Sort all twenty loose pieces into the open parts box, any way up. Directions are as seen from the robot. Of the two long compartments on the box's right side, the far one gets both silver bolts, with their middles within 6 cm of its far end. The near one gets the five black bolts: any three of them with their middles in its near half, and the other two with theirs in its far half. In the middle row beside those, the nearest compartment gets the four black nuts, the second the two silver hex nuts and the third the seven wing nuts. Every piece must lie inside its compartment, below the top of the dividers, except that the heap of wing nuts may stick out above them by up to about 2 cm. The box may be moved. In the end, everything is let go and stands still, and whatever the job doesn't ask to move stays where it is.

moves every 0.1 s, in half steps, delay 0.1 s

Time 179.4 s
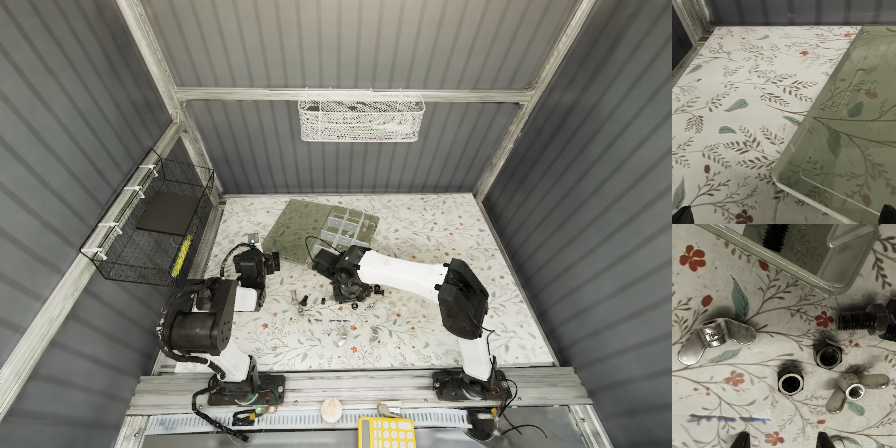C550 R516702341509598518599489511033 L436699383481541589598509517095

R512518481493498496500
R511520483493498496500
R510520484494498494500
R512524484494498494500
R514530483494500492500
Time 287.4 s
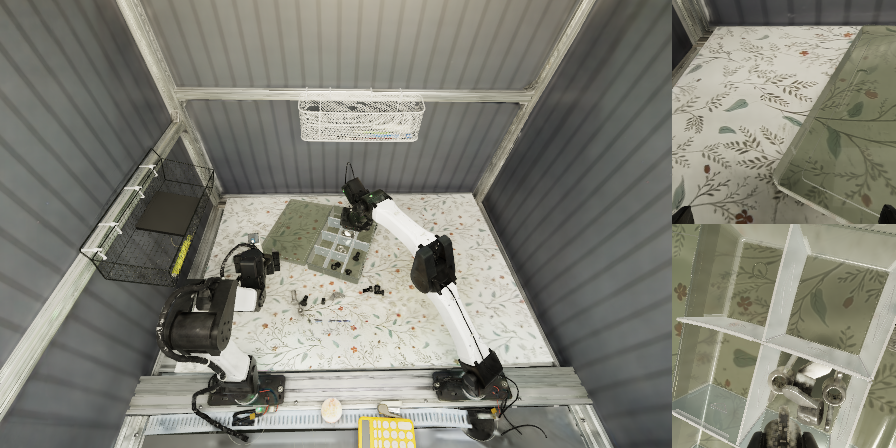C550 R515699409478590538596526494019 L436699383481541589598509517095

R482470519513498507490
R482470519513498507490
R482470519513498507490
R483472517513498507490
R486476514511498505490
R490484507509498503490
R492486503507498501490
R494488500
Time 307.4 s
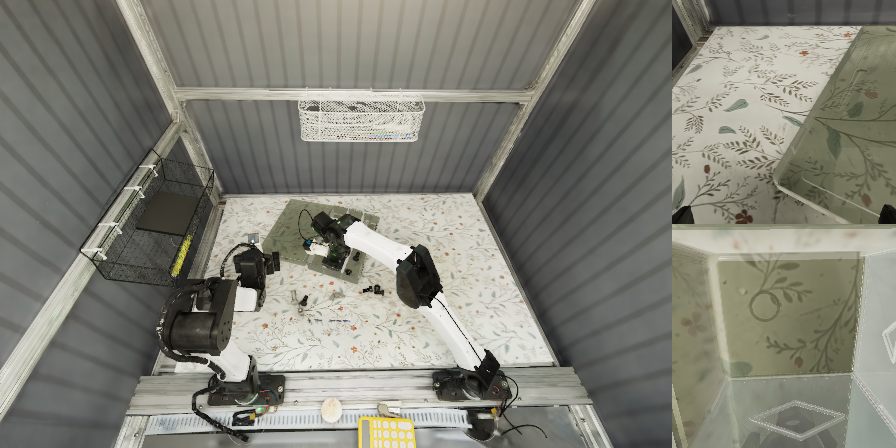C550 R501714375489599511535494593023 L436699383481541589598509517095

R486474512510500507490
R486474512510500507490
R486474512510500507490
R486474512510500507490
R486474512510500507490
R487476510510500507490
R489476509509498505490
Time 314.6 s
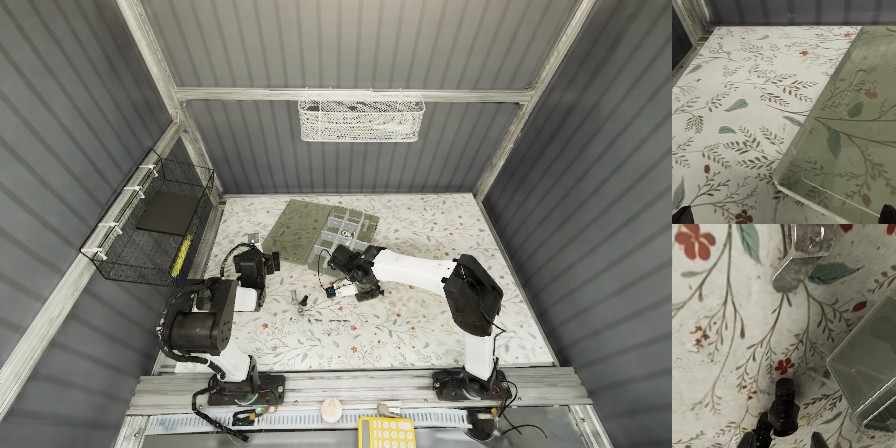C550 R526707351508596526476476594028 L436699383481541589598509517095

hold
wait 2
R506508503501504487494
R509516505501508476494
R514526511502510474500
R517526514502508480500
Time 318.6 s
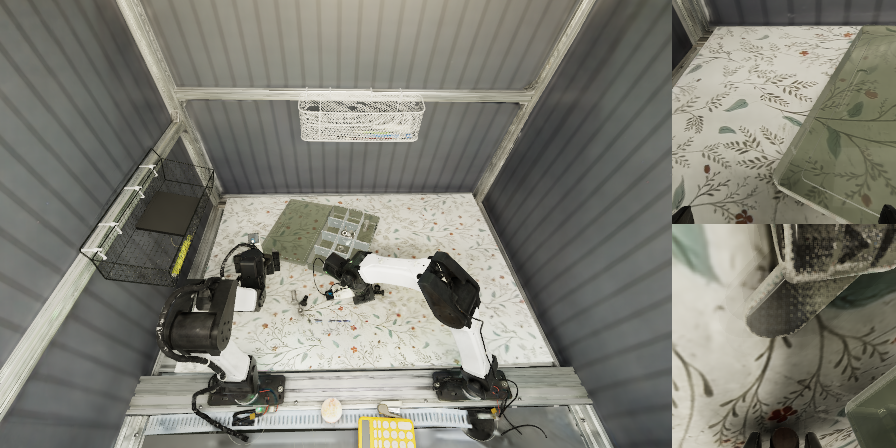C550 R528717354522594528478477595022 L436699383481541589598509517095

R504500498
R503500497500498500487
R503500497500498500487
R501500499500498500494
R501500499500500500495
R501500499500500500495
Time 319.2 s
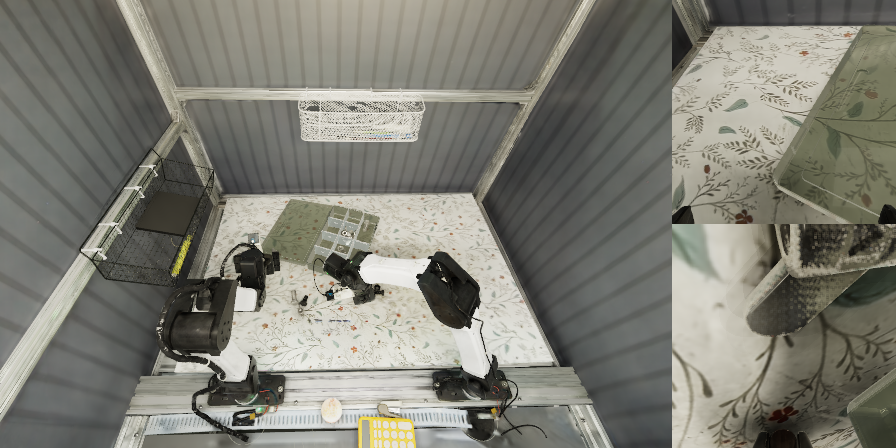C550 R528718354522593528478476595014 L436699383481541589598509517095

hold
R496468496499508507487
R490434490497516514490
R493424493500530520490
R492418500503542525490
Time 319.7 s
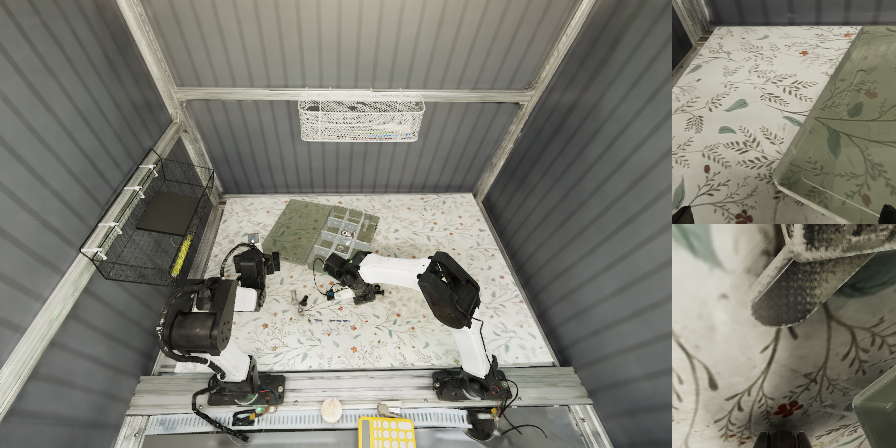C550 R528717353523594527481477596014 L436699383481541589598509517095

R490418502506550528490
R492422503505554527490
R490424502505554527490
R489420500503554528490
R489430500502554524490
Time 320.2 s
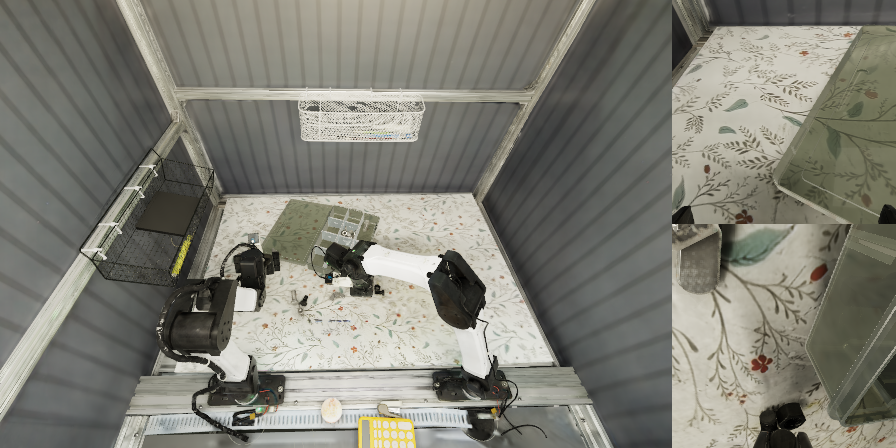C550 R528708354520595524511474596014 L436699383481541589598509517095

R489438503500556523490
R487442505500556523490
R489448506499556521490
R490454507498556520490
R487460510496556518490
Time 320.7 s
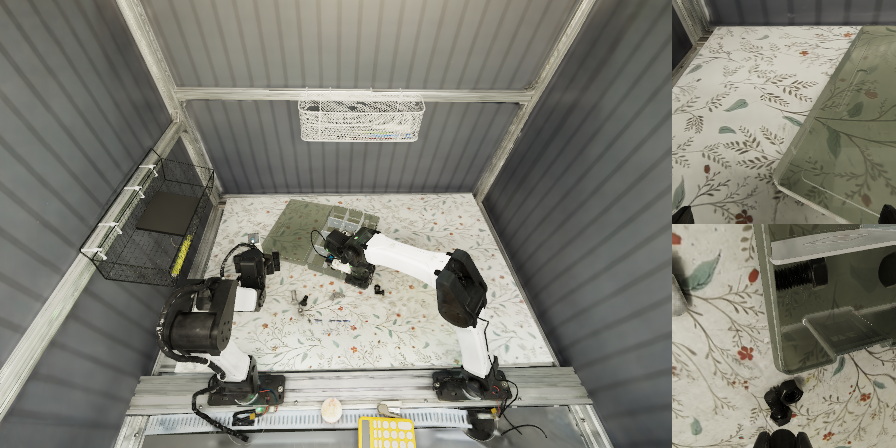C550 R526699356516596521544474586014 L436699383481541589598509517095

R487470510498556517490
R486474512496556516490
R486476512495556517490
R485476516496556518490
R485480519496556518490
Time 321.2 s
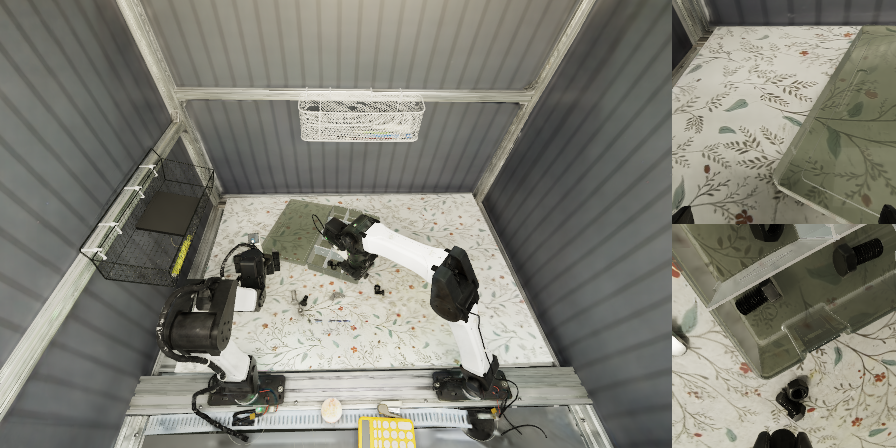C550 R524695360514598517571478567014 L436699383481541589598509517095

R485482519498556517490
R481488520495556517490
R481490520495556517490
R482494522495558517490
R483496520496558516490
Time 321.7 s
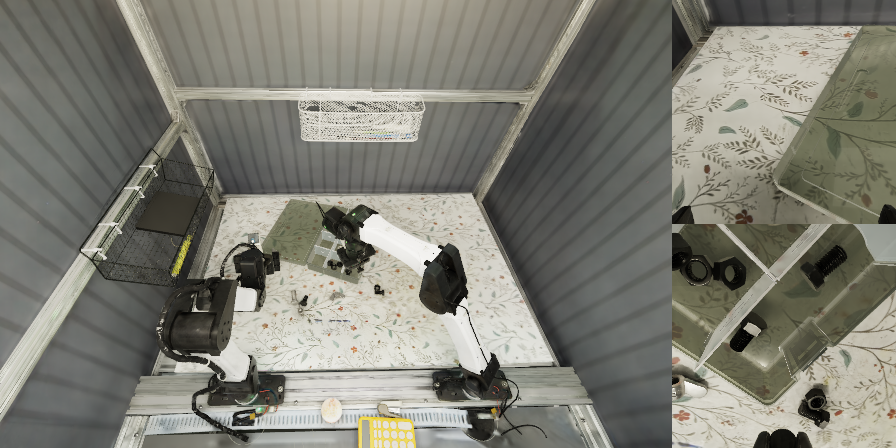C550 R521694366511599513591485539013 L436699383481541589598509517095

R483498520496556516490
R483500517496556516490
R479500522498556520490
R475500526500556523490
R483502515496558518490
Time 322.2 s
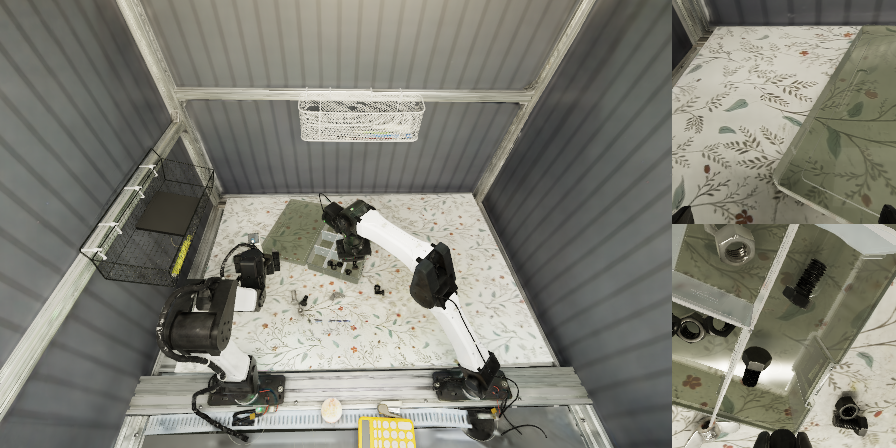C550 R519697370508599509599491507013 L436699383481541589598509517095

R492504503492558514490
R489500500495558517490
R487496502498556520490
R486504500502542518490
R486508503505530518490
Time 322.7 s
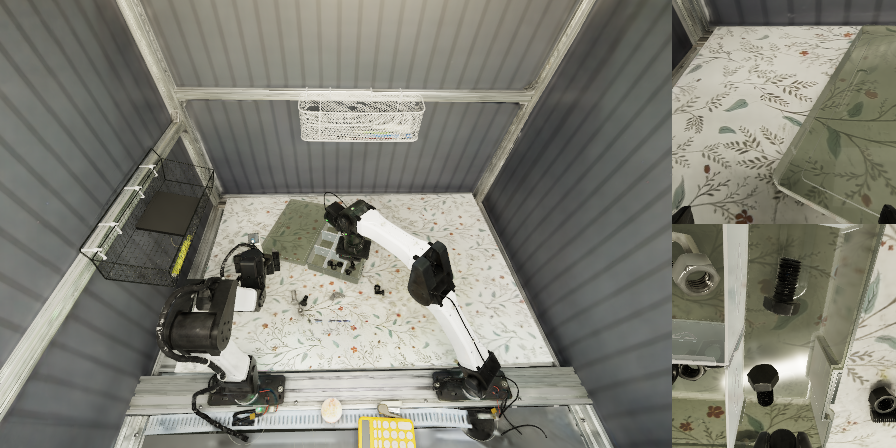C550 R519702371506600504597495474013 L436699383481541589598509517095

R485502505507516515490
R479486510510508515490
R478474515512504517490
R480474512510502515490
R485476507509502511490
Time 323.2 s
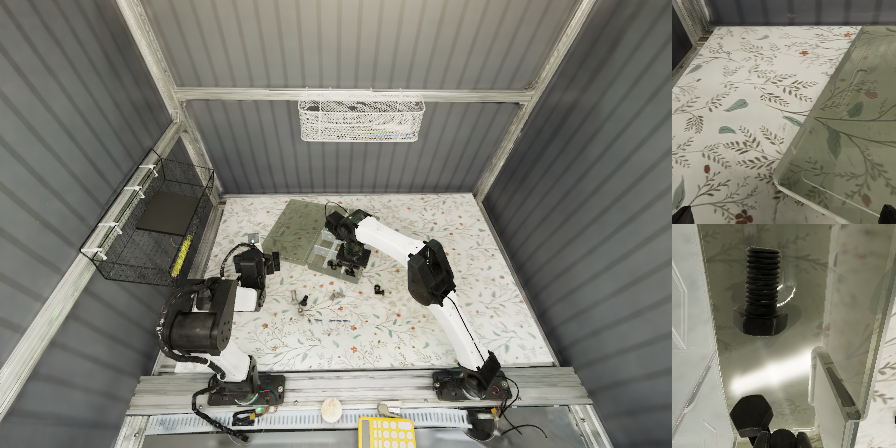C550 R519711370507600502594494466013 L436699383481541589598509517095

R485472507509500511490
R485472507507500510490
R487476507506500508490
R487478507506500508490
R489478509507500507490
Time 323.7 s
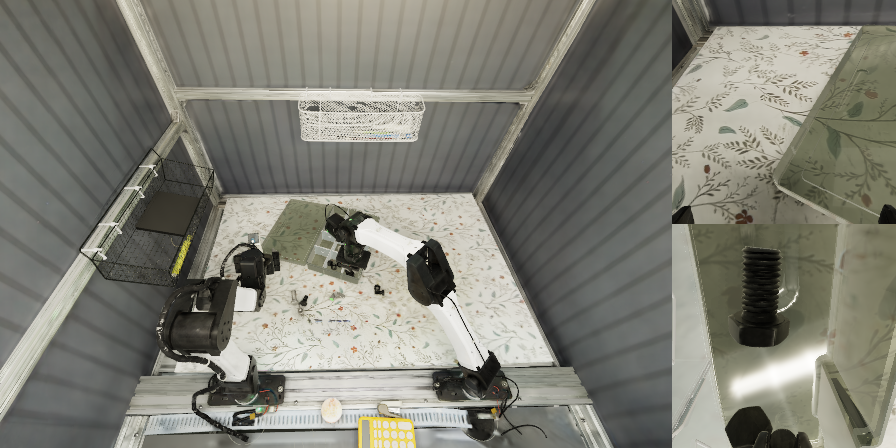C550 R519713370507600502594494466013 L436699383481541589598509517095

R490478507506500508490
R490478507506500508490
R490476507506500508490
R489472506506500508490
R490472507506500508490
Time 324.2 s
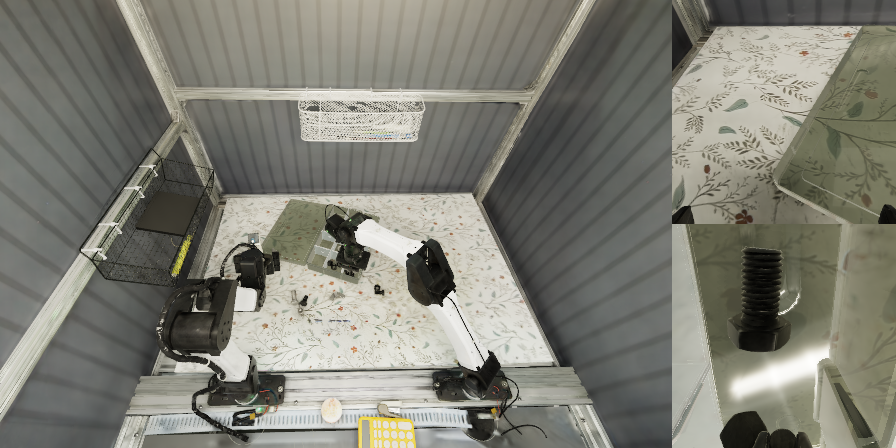C550 R519714370507600502594494466013 L436699383481541589598509517095

R490472507506500508490
R490472507506500508490
R489470506506500508490
R489470506506500508490
R490472507506500508490
R490472507507500507490
R490472507507500507490
R490470507506500508490
R490470507506500508490
R490470507506500508490
R489470506506500508490
R490470507506500508490
R490472507506500508490
R492472506504500507490
R490474504504500507490
R490474504504500507490
R490474504504500507490
R492474506504500507490
R492474506504500507490
R493476504506500506490
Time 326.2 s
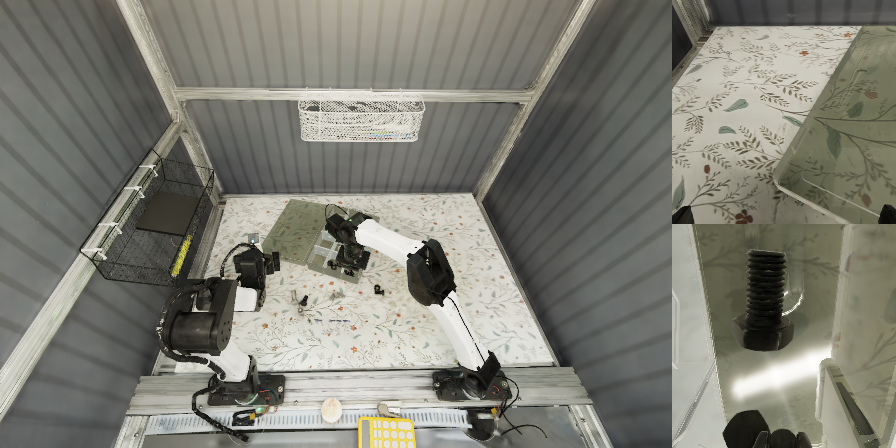C550 R519713370506600503594495466013 L436699383481541589598509517095

R492478503503500506490
R494480503
R496484502
R496484502
R494484500502500504514
R494484500502500504513
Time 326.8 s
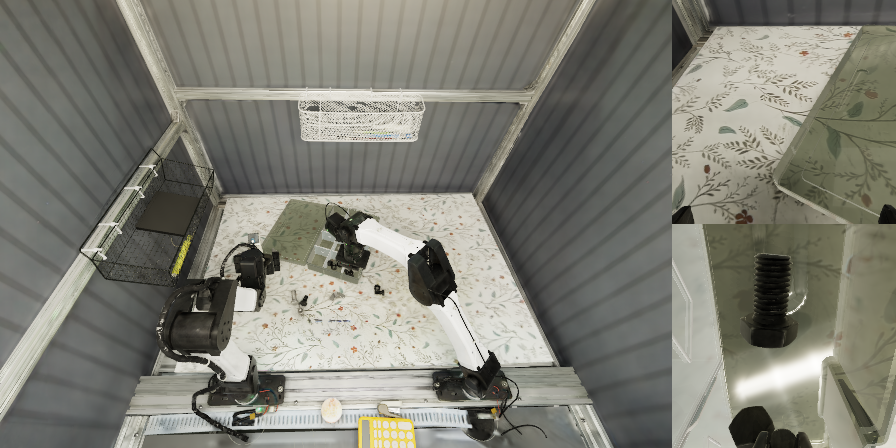C550 R519712371505600504594496466014 L436699383481541589598509517095

R494482500502500504511
R490486504
R493486502
R493486502
R491442497509492505500
R490398493514486508500
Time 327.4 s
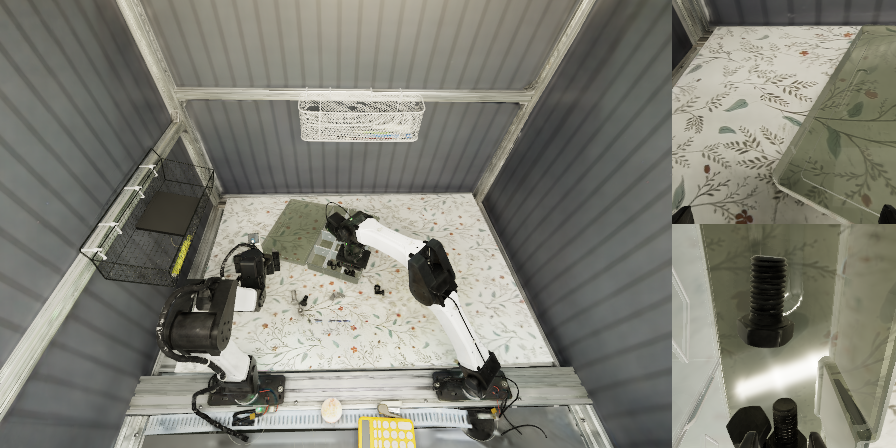C550 R519712371505600504594496465025 L436699383481541589598509517095

R474386475524476509500
R457390459531468508500
R445424439531468502512
R441460432528474499512
R443482438524480498507
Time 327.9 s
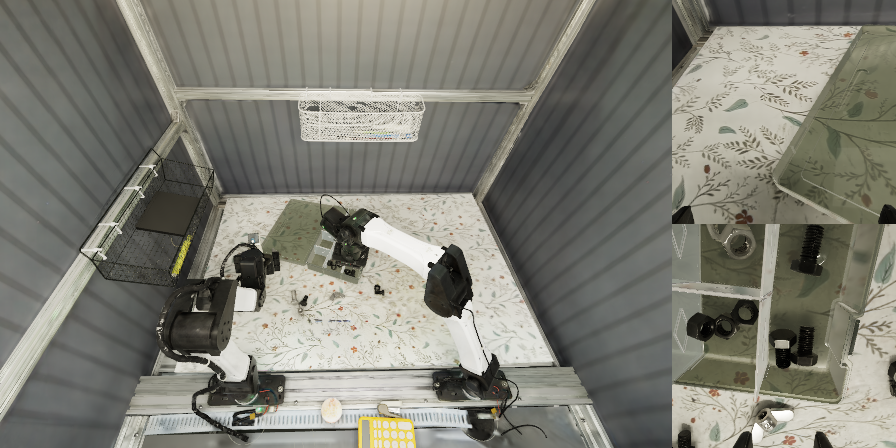C550 R513694363498598518598505479034 L436699383481541589598509517095

R464490465520490500500
R461484471521490501510
R457480464526490502509
R448480450528486502505
R454482459523488502500
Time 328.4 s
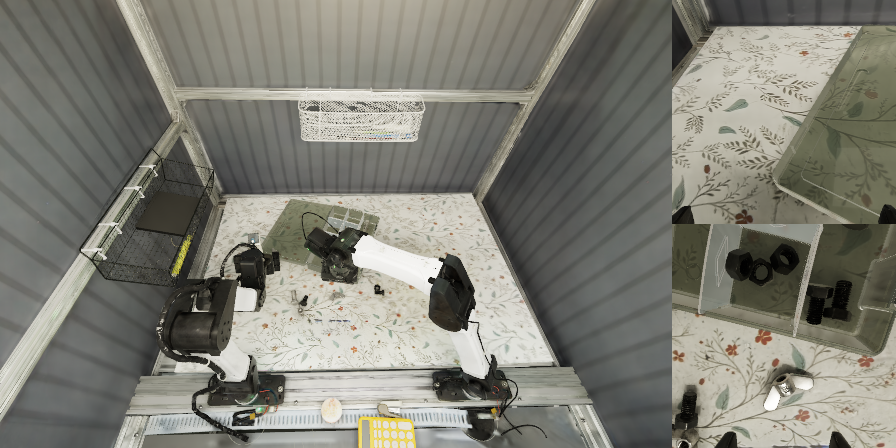C550 R505693352498596527599505491046 L436699383481541589598509517095

R454494461523488500509
R455506466523490497508
R452518457525488494500
R457520461520490494500
R451520459521488495500
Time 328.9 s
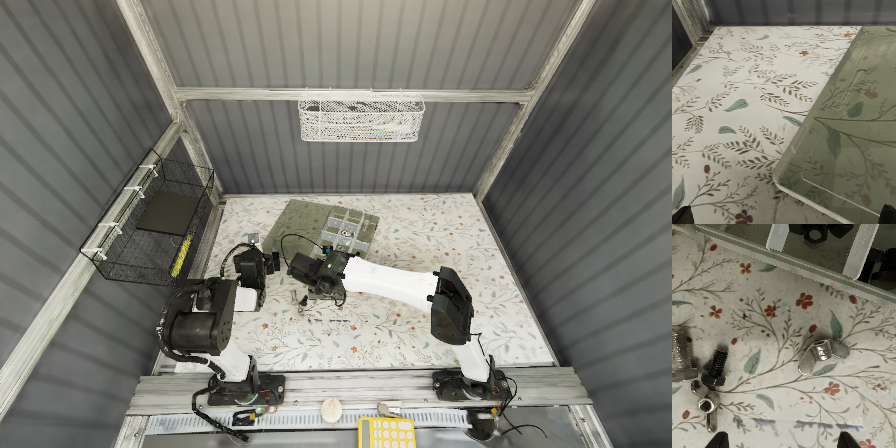C550 R495692341495593537600505503055 L436699383481541589598509517095

R447522463524490495500
R437524459527488495500
R444522466523490497500
R440524467527488495500
R444526474528486494500
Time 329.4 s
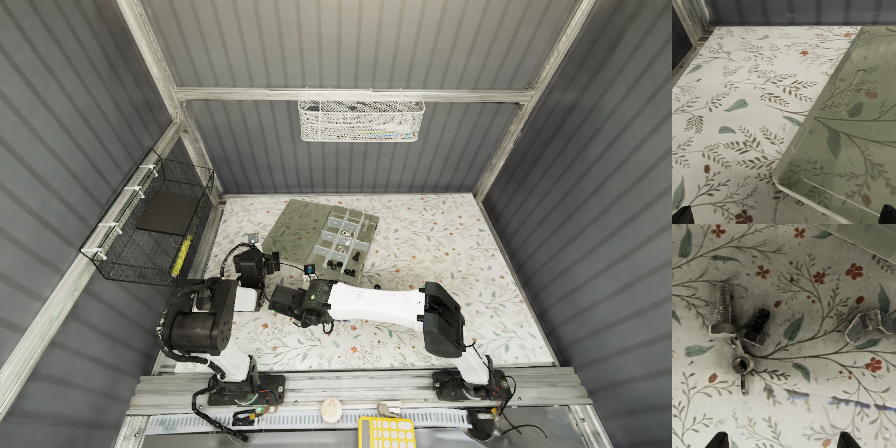C550 R486695330492588546599501514055 L436699383481541589598509517095

R446530476530486492500
R460542484528480485500
R476544499526478481500
R485542516526480481500
R492536517521486484500
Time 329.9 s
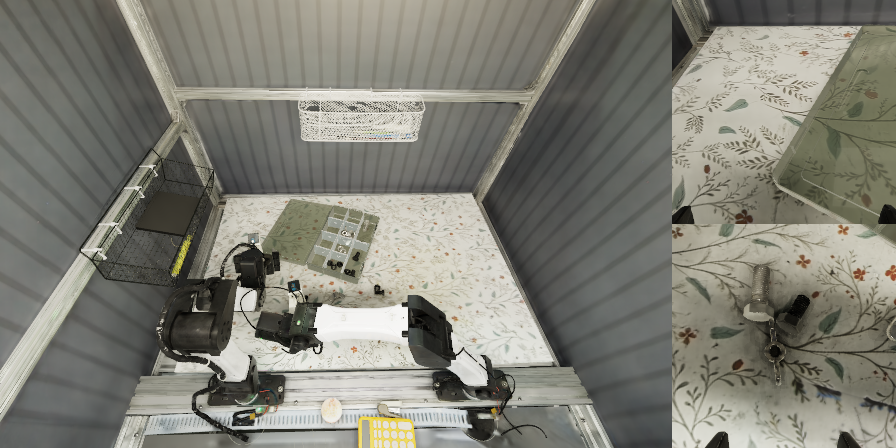C550 R479699325491583556597494524055 L436699383481541589598509517095

R493540513517492488500
R492540509515496493500
R492542509513498495500
R490542507511500497500
R490542507511500497500
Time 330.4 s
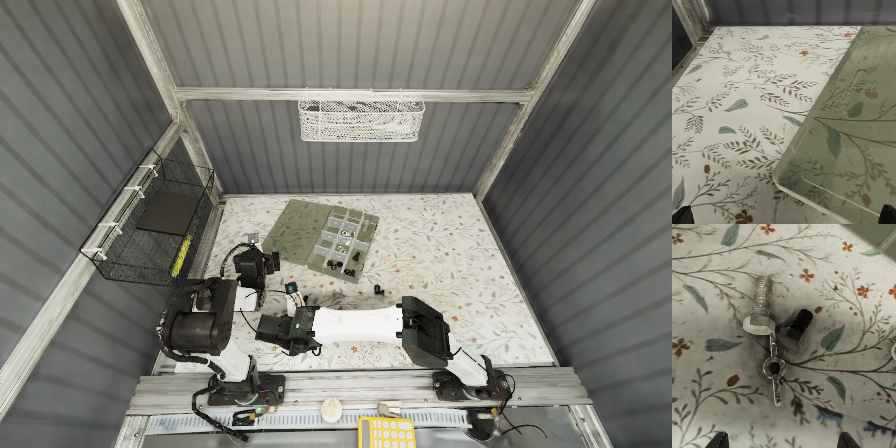C550 R478702327491579560596490527055 L436699383481541589598509517095

R490542507513502498500
R493538507510502498500
R494534503508500497500
R496528502508500497500
R497526503508500497500
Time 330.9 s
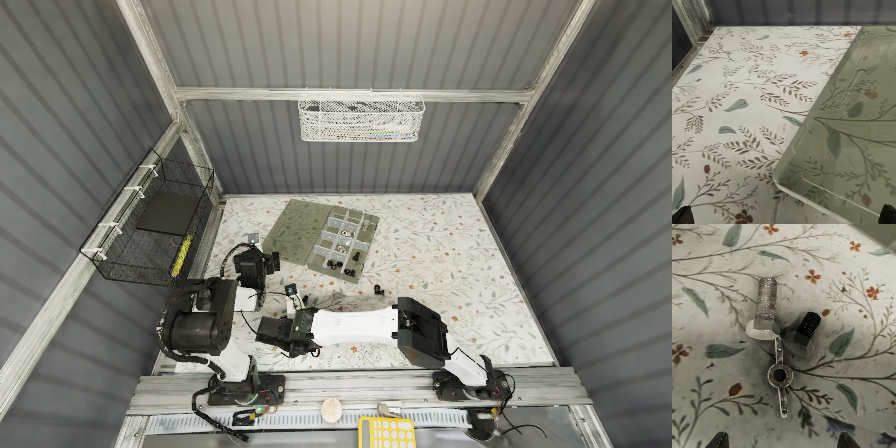C550 R477705328490578562596491526055 L436699383481541589598509517095

R499524501507500496500
R499524501507500496500
R499522501507500496500
R499522501507500496500
R500522500507500493500
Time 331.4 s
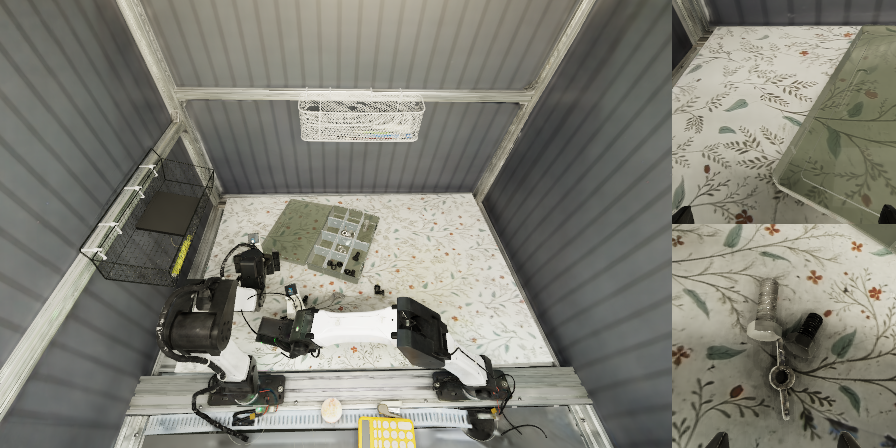C550 R477706328490577562596492526055 L436699383481541589598509517095

R500522500507500493500
R500520500506500494500
R500514500504500496500
R499510501
R497510500
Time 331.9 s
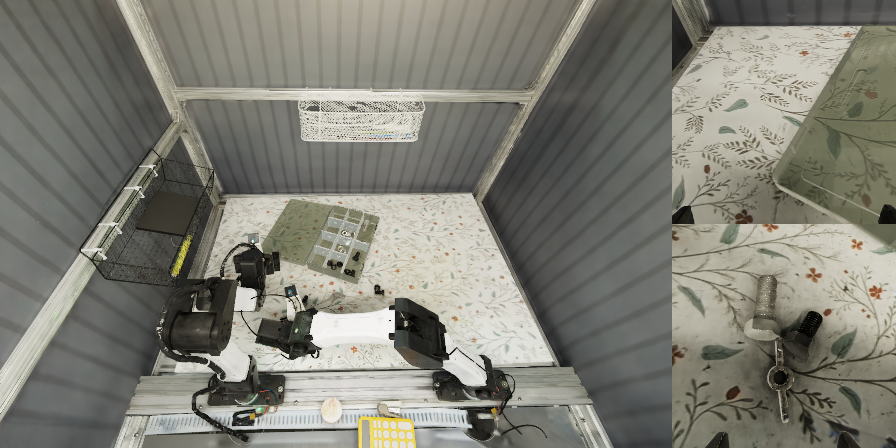C550 R477707328491577563596490526055 L436699383481541589598509517095

R499510499
R497510500
R497510500
R499510499
R497510500
R497510500
R499510501
R499510501
R499510499
R497510500
R497510500
R497510500
R497524511501498496500
R495536523500496494500
R495534523
R498532526
R501528531
R501528531
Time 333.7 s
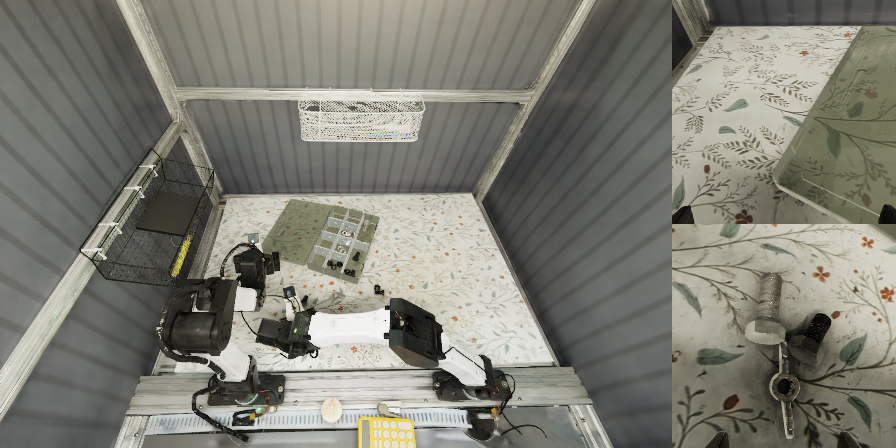C550 R476710330491577564596489527055 L436699383481541589598509517095

R503530528498500496500
R500532523497498494500
R502528516496498496500
R496526510499500499500
R489522506500500503500
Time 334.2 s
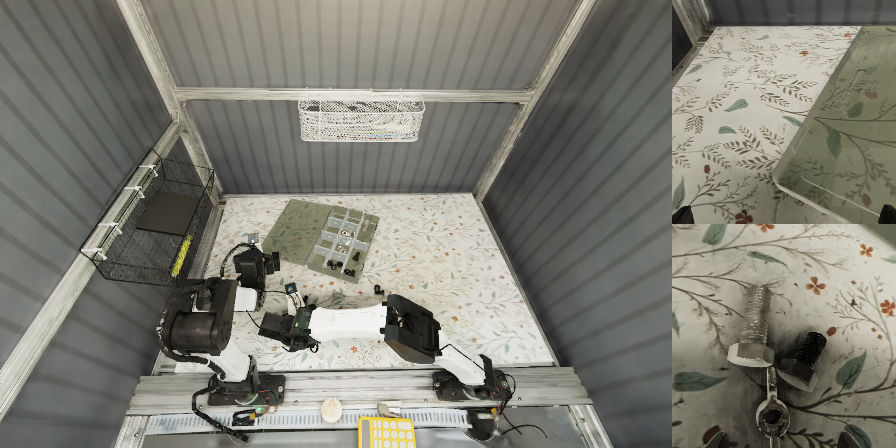C550 R477713334492577564595487527055 L436699383481541589598509517095

R486526503502502504500
R489522503
R493516507
R496508507
R496506507
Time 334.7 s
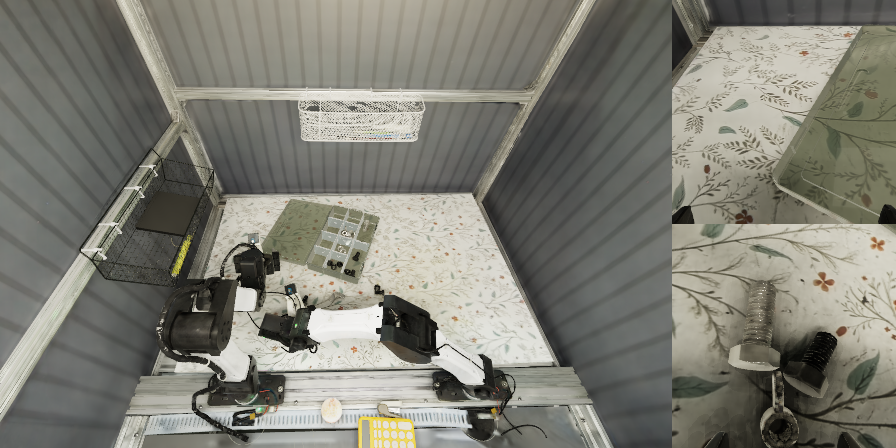C550 R476716334492576564596488527055 L436699383481541589598509517095

R496506507
R497506506
R499506507
R499506507
R497506506
R497506506
R497506506
R497506506
R499506507
R497506506
R497504506
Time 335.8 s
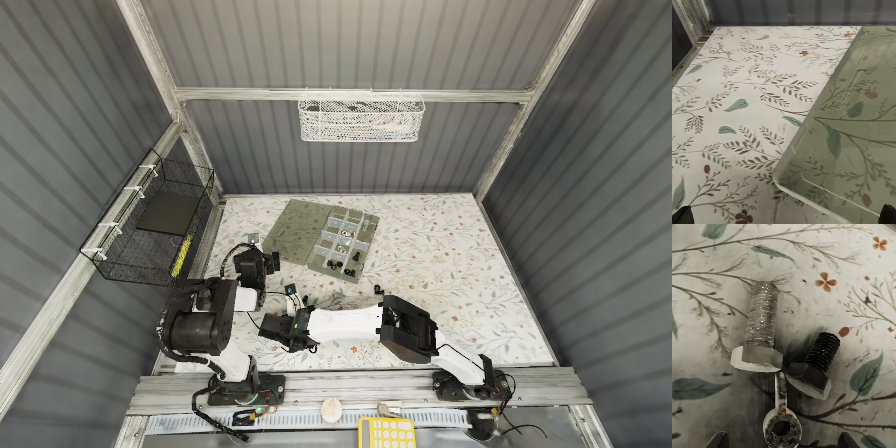C550 R475716334492576564596488526055 L436699383481541589598509517095

R497500506
R497498506
R497498506
R497498506
R497498506
R497498506
R497500506
R496498504
R497498503
hold
R497498503501500501460
R499498501501500501460
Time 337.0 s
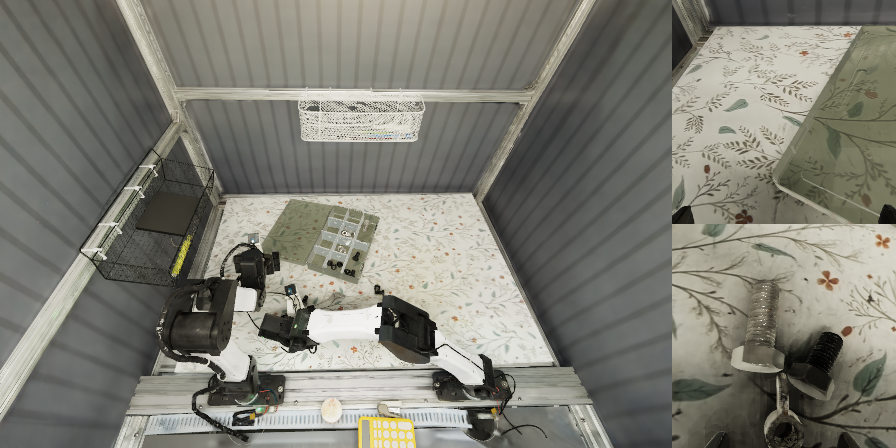C550 R475717334492576564596488526045 L436699383481541589598509517095

R499498501501500501478
R500498503500500500495
R500498503500500500495
hold
R501456499501502501482
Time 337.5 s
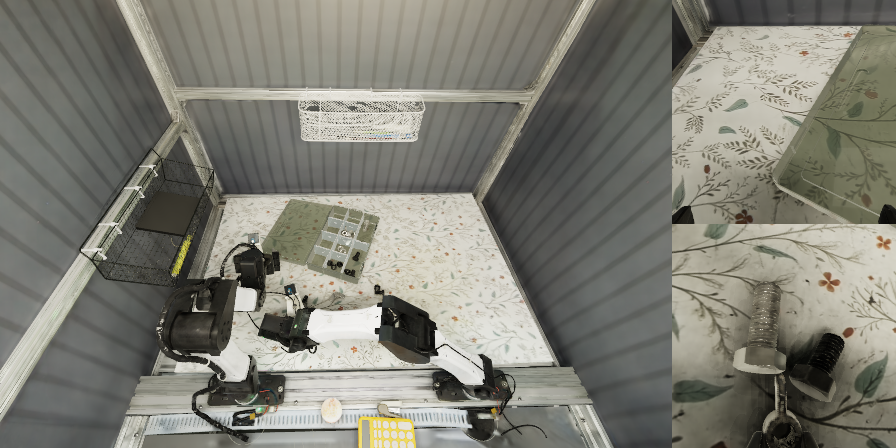C550 R475717334491576564596489526019 L436699383481541589598509517095

R503414497502504504490
R522390526500512503490
R541374556501518501490
R554382571501516501490
R563394582499514501490
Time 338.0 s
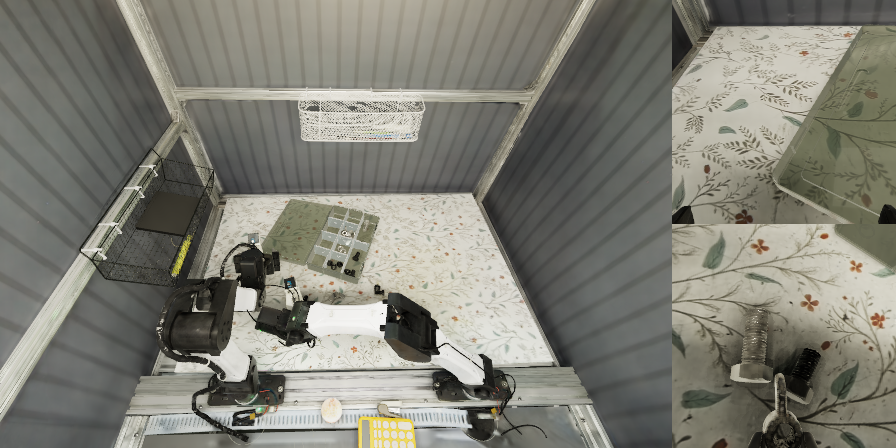C550 R477708338495577564597488522018 L436699383481541589598509517095

R561412572499508499490
R554426565497504497490
R548434560496504499490
R545434563497504500490
R529436542
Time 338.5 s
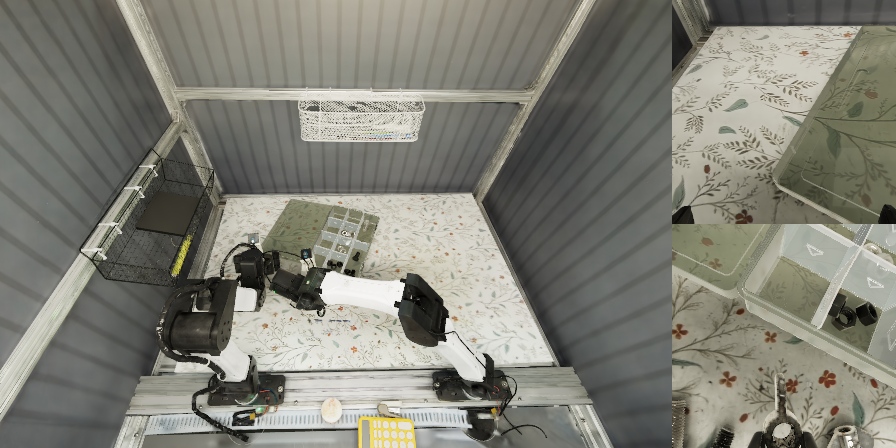C550 R488699354504577564598485512018 L436699383481541589598509517095

R532444547499500504490
R534454552497502503490
R537460563496504502490
R527462548
R528464552497502503490
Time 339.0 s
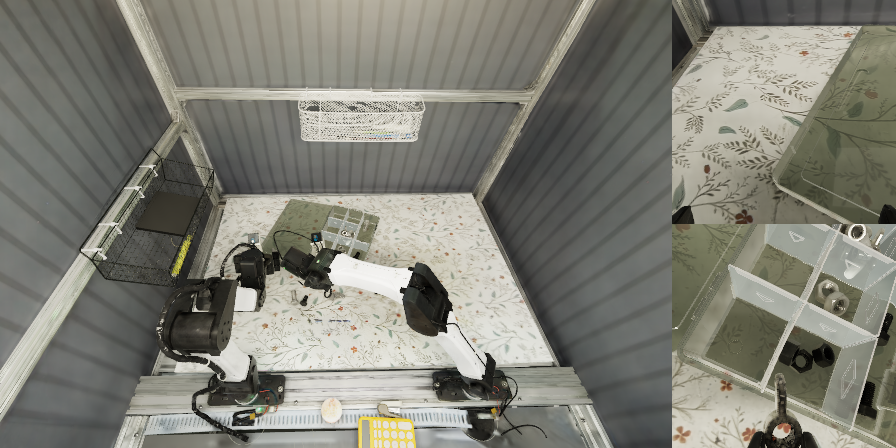C550 R496696367510576564598483506018 L436699383481541589598509517095

R532474550494502500490
R534472560496502502490
R524478545
R531492552496502499490
R531498554494502497490
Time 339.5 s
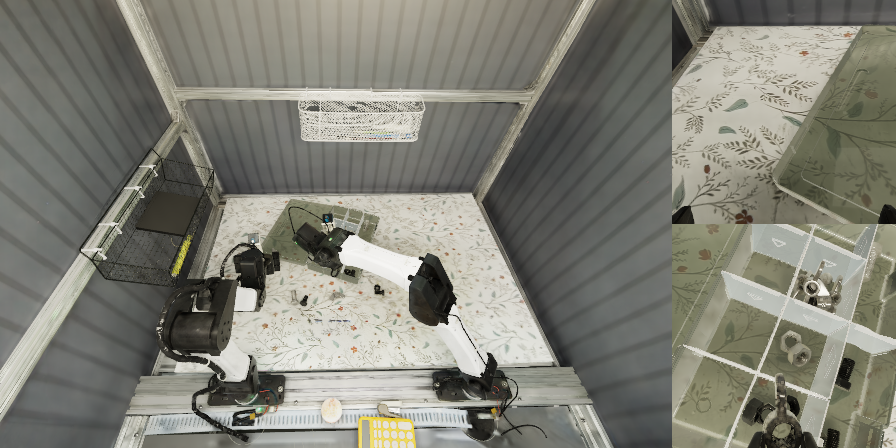C550 R503690379513576564599484499018 L436699383481541589598509517095

R534494566496502499490
R527494548
R532494550494502497490
R531494554496502499490
R533496564496502499490
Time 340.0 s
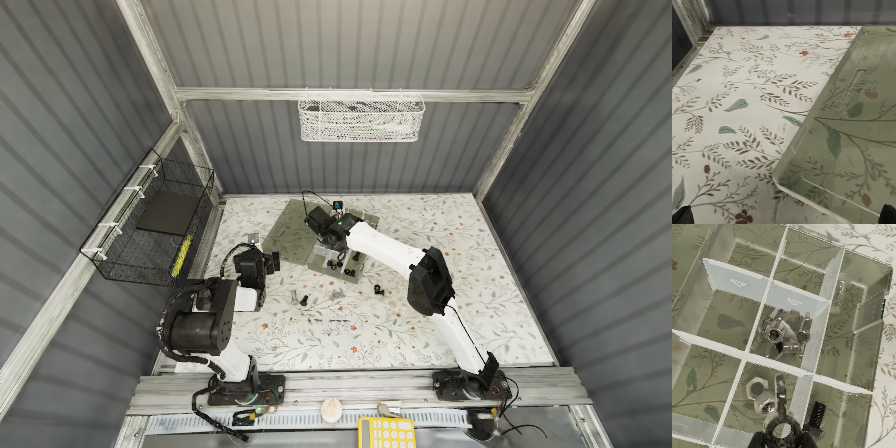C550 R511689392517575564598483494018 L436699383481541589598509517095

R525502543493500499490
R534502546496502499490
R532502542497504497490
R531500543500504497490
R525498540500504497490
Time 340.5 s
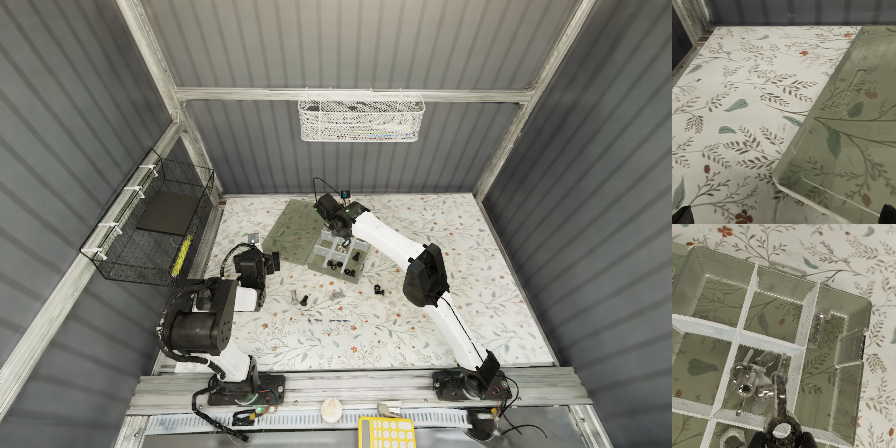C550 R517689403521574564598482488018 L436699383481541589598509517095

R522500524
R509508511500502497490
R500516500
R497520500
R494526500
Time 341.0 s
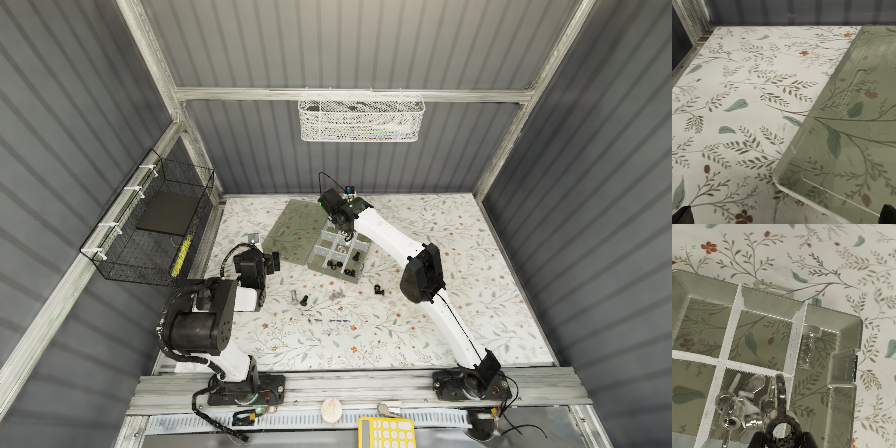C550 R521690408524574563597482485018 L436699383481541589598509517095

R492526500500502500490
R489522503
R487522502
R486514503
R486502503507500504490
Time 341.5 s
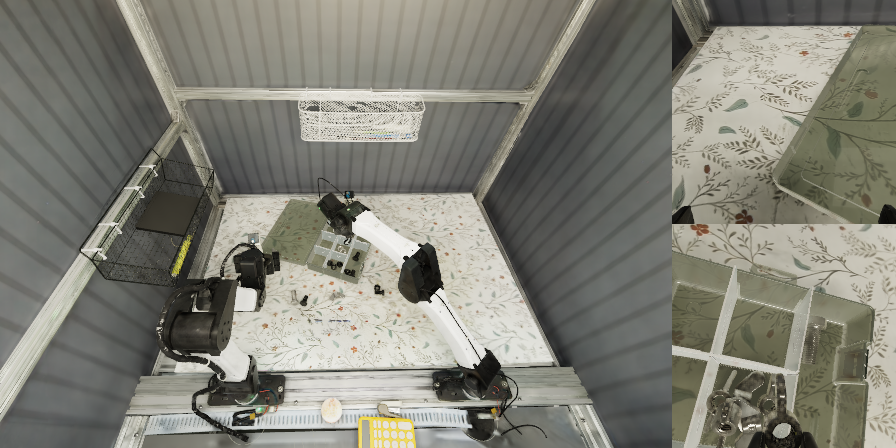C550 R521696408525575561597480485018 L436699383481541589598509517095

R487496502507500504490
R490496499
R490486499
R489480500504500504490
R489480497
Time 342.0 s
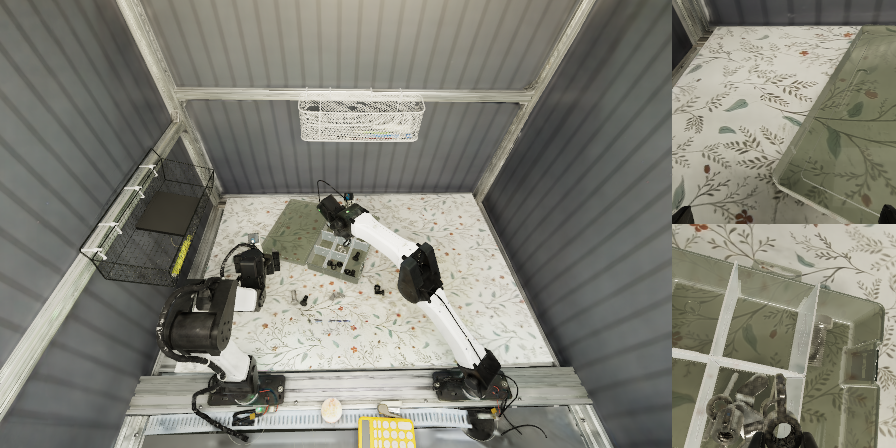C550 R520698409525574562597480484018 L436699383481541589598509517095

R489480497
R491488495
R493492493
R493492493
R493492493
R493492493
R493492493
R493492493
R494492494
